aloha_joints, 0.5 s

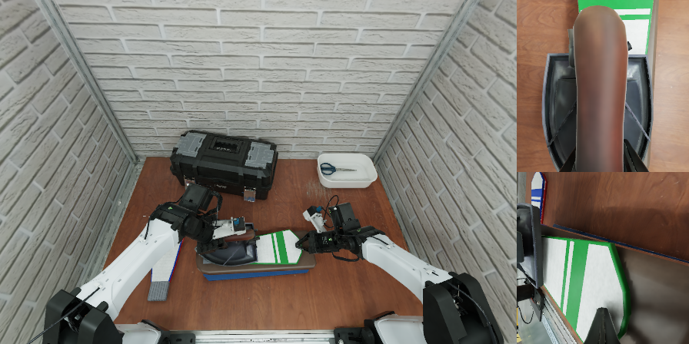R joints 16 80 43 -25 -40 15, 261 -121 96, 17 71 -68, 24 -70 -67, 0. L joints -23 83 68 -58 22 58, 255 125 158, 10 -46 -88, -99 -11 -6, 27. Camera -44 44 864, 63 -4 -78, -3 -100 2
[-0.407, 1.442, 1.178, -1.005, 0.384, 1.011, 0.29, 0.282, 1.400, 0.745, -0.432, -0.690, 0.270, 0.00]

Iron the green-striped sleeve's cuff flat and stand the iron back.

[-0.214, 1.379, 1.086, -1.192, 0.429, 1.240, 0.00, 0.279, 1.409, 0.742, -0.465, -0.657, 0.258, 0.00]
